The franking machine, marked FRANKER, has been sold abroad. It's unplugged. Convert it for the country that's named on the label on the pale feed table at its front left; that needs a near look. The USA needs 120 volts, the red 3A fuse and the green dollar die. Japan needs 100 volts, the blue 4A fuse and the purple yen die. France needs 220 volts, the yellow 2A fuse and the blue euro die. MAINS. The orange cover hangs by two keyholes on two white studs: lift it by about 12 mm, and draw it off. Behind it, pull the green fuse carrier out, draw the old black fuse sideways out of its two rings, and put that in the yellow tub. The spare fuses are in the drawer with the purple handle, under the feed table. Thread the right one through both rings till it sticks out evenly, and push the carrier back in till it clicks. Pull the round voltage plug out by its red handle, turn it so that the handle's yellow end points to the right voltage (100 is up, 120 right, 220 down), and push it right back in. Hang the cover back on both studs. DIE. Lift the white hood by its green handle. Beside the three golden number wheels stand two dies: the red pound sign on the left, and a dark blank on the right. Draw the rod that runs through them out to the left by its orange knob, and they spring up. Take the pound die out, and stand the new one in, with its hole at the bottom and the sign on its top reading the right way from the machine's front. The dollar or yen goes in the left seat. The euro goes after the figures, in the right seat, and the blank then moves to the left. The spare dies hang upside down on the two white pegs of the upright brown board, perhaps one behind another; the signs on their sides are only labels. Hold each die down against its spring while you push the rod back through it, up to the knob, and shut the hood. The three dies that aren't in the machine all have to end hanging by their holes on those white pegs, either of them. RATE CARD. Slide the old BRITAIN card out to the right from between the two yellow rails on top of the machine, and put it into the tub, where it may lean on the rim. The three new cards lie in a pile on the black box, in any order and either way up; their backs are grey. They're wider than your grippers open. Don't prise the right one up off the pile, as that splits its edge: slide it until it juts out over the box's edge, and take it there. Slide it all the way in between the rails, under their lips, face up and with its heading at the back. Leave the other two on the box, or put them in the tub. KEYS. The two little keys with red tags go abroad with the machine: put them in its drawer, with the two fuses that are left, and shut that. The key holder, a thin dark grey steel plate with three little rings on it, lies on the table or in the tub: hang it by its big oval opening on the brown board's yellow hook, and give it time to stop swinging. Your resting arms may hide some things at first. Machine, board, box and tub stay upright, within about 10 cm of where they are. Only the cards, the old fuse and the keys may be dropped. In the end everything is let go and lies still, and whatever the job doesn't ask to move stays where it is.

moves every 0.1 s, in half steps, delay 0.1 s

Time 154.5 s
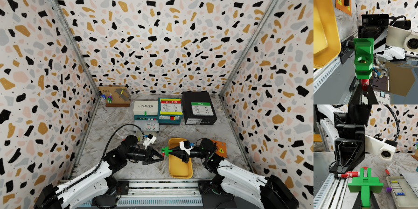C551 R519676308400507501501501600011 L510671299596526492526403504009

L502502504
L500502506
L502500507
L501500508
L501500511
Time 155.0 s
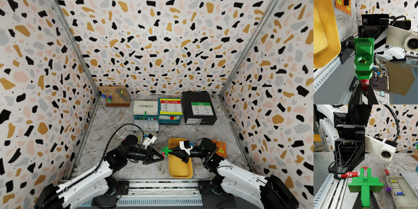C551 R519676309400507502502501600011 L510671299596525492526403504009

L501500508
L501500508
L501498508
L501498508
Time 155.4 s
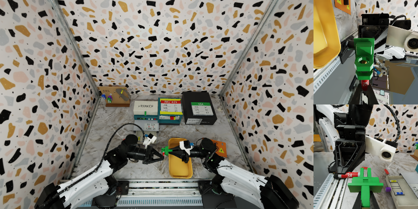C551 R519676309400507502502501600011 L510671300596525491525403503009

L501498508
L501498508
L501498508
L502498507
L500498506
L500498506
R498500496 L502498504
R498500496 L502498504
R500500497 L502498504
L502498504
R500500497 L500498503
R498500496
R498500496
R498500496
R500500494 L500500503
R500500494 L499500504
R500500494 L499500507
R500500494 L499500510
R500500494 L499500513
R500500494 L500500516
R500500494 L499500513
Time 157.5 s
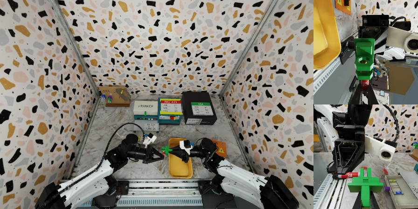C551 R519676309400507504504501600011 L510671301596525491526403504009

R499500492 L501500511
R499500489500494500500 L499500510
R501500490500494500500 L499500510
R499500489500494500500 L499500510
R499500489500494500500 L499500510
R499500489500494500500 L499500510
R499500489500494500500 L499500510
R501500490500494500500 L499500510
R499500489500494500500 L499500510
R499500489500494500500 L499500510
R499498489500494500500 L499500510
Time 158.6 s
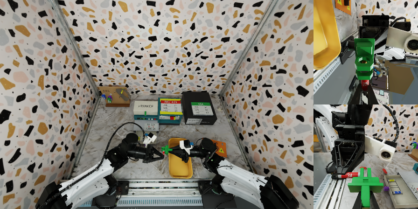C551 R519676310400507504504501600011 L510671301596525491526403504009

R499498489500494500500 L499500510
R499498489500494500500 L499500507
R499500489500494500500 L499500504
R499498489500494500500 L500500500
R499500492500494500500 L498500496
R499500492500494500500 L498502496
R499500492500494500500 L498502496
R500502494 L497504500
R500502494 L499506504
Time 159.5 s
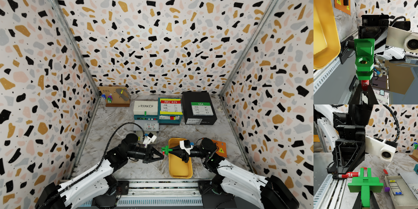C551 R519676309400507503503501600011 L510671300596525491525403504009

R500502494 L498506509
R500502506 L498506506
R501502514500508500500 L499506502
R502502513500508500500 L499504502
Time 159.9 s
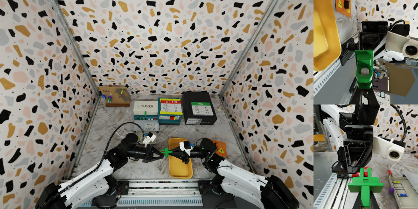C551 R519676307400507498498501600011 L510671302596525493526403503009

R502500513502506501500
R501500511502506501500
R502500510
R501500508
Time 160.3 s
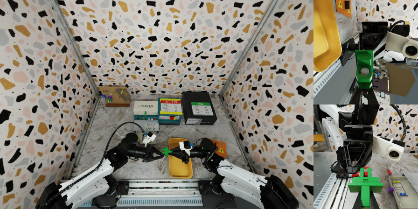C551 R519676307400507499499502600011 L509671302596525493526403503009

R502500507 L501502496
R502500507 L500502494
R502500504 L500504494
R502502504 L501504493
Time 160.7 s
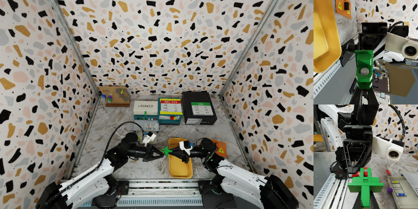C551 R519676308400507500500501600011 L509671303597525494525403503009

R502502504 L499506492
R502502504 L499506492
R500502503 L498506493
R500502503 L500506494
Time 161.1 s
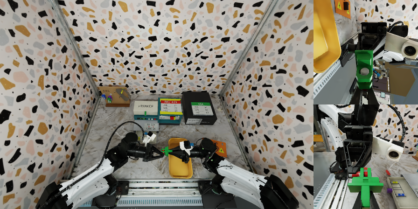C551 R519676308400506500500500600011 L510671303597525493525403503009

R500502503 L500506494
R500502503 L500506494
R500502503 L498506496
R500502503 L498506499
L498506499499500502514
L500506497499500502511
R500502503 L500506497499500502507
L498506496
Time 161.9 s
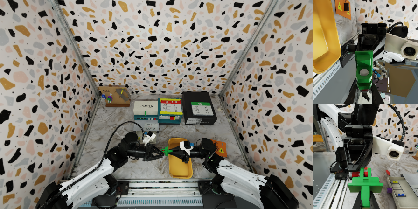C551 R519676308400506500500501600011 L510671303597525494525403503020

L498506496
L498504496
L500504494499496502500
L499502492500490500500
L503502484503478500500
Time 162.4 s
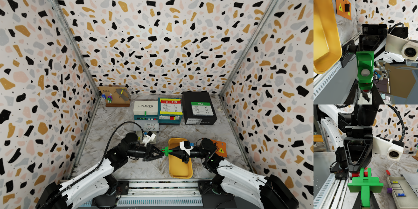C551 R519676308400506500500501600011 L509671303597525495525403503020

L506498484504466501500
L509494489506456500500
L507494504506446500500
L505500512504440501500
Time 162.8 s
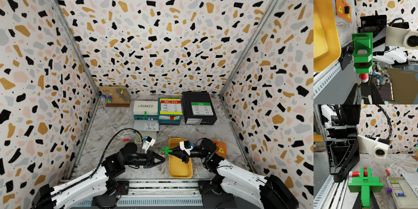C551 R519676308400507501501501600011 L511671296597525505525403500020

L503502518504436501500
L498500530503448500500
L491498540501460498500
L492496543500470497494
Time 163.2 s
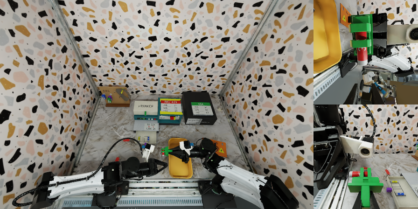C551 R519676308400507501501501600011 L513672292594527523527404501020

L499494528500482497494
L507494519500490497490
L512492516498492496492
L514492512498494496494
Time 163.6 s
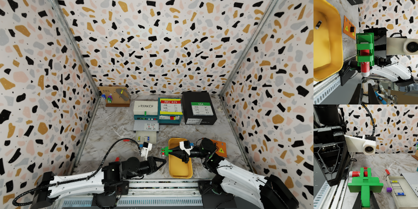C551 R519676308400507501501501600011 L513673296591527531527404502008

L509488511500496494495
L504480511499496492500
L502478513499496492500
L504480517499498492500
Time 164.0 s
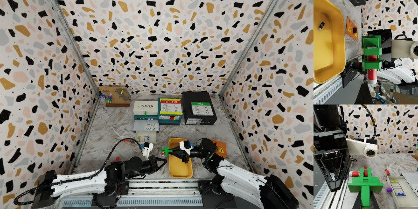C551 R519676308400507501501501600011 L514675297590529532529404503000

L504480520501500493500
L506482521500500494504
L507482519500502494500
L507480519502502494500
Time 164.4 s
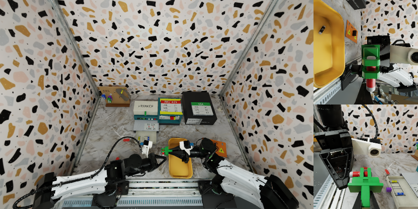C551 R519676308400507501501501600011 L513674300590528534528404505000

L507476522504502493500
L508474515504502493500
R500498497 L506472511504502493500
R500498494 L505470504504500493500
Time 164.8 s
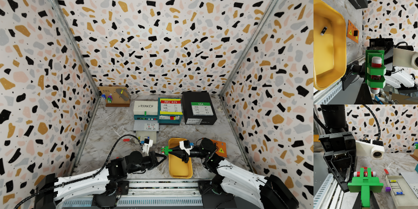C551 R519676309400507502503501600011 L514676302590529532529404506000

R500498494 L501470498505498494500
R500498494 L500470494505498494500
R501498496 L497470492505496494500
L495474490504496495500
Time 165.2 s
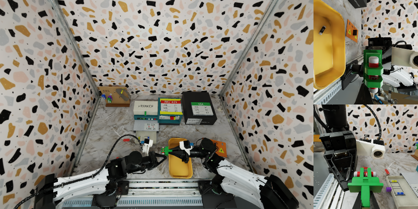C551 R519676308400507501501501600011 L514674301591528531528404505000

L494482489
R500498506 L495488493
R500498506 L497490497
R499500507 L499494502
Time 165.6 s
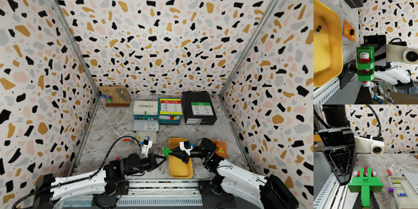C551 R519676307400507499499501600011 L513673299591526532526404503000

R499498507 L499494502
R500498506 L500492500
R500500506 L500492500
L500490500
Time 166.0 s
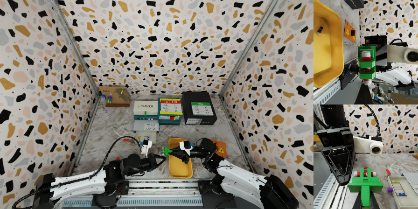C551 R519676308400507500500501600011 L513673300591527533527404503000

L502488501
L502488501
L503486500
L503490500
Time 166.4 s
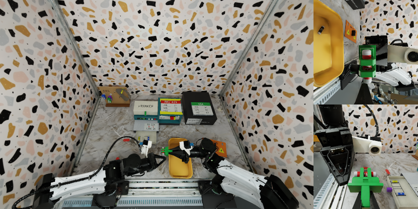C551 R519676308400507501501501600011 L513673300590527534527404504000

L500494500
hold
hold
hold
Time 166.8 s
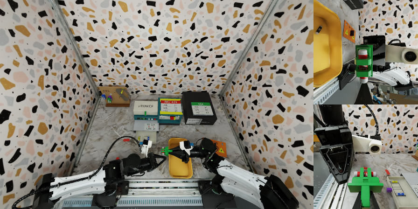C551 R519676308400507501501501600011 L513672300591526534526404504000

hold
L485498492
L472494483
L446490474
L430496468500498506500
L442510478499496510500
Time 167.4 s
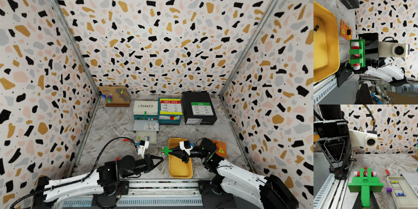C551 R519676308400507501501501600011 L508667297592521533522402502000

R521500503 L445524499507490522500
R542502507 L446532522514482533500
R544510520494510495500 L437526535522478538500
R534524522487516491500 L432518547528476541500
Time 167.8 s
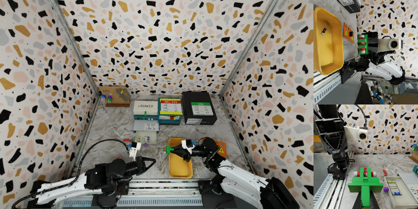C551 R522674311400505504504499600011 L499666295590524537526403499000

R512542529476526487500 L431520554530474545500
R502552544472536486500 L430524556530476550500
R495556557471546485500 L430524550529478552500
R493558563469550484500 L428522549528480553500
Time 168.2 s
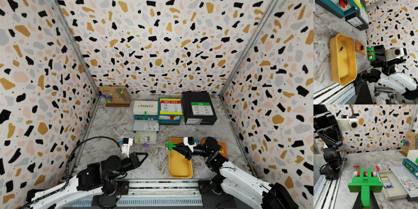C551 R524676315402509515516505599011 L489665303578532553543410492000

R493556566471552485500 L428522549525484554500
R496550571473556485500 L427522550522484557500
R496540574479558487500 L429520547518488558500
R497528577484558488500 L438522541514494560500
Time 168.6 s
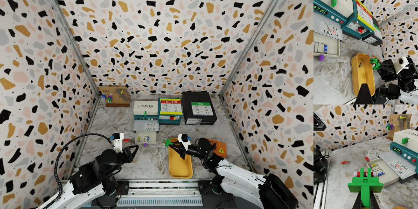C551 R522686323408521534538516591011 L476664312560540569563423490000

R497518580488560492500 L439522542508496560500
R496512581491560492500 L438522544506498561500
R497512580492560493500 L439520545501500559500
R497506580497560495500 L439518545500502558500
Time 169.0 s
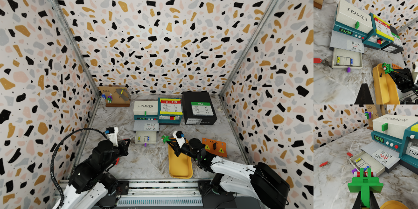C551 R519693331422533553561519577011 L465665321540550577582442495000

R503496561501546498500 L462516528497508543500
R503494558504546498500 L461514530496508541500
R500494561506548500500 L454512534493506542500
R495490551506540500500 L462508531493504536500
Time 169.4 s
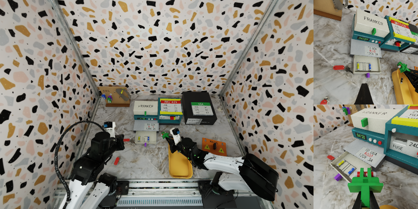C551 R518697339438539568577517561011 L456665327525557578592461498000

R495492554507540501500 L454510537490502536500
R498494554508544499500 L449510537489502540500
R495494549507538501500 L448508535490500536500
R495496549508540499500 L443510541487500536500
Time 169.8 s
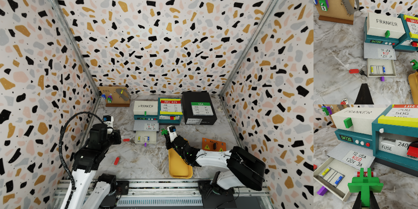C551 R516701347453541578588513546011 L448665334513563576597477502000

R499496552511542499500 L438510541484500539500
R498496548511540499500 L443508538485498535500
R498504551514542496500 L462510522489500525500
R499506555515548495500 L482514505492502515500
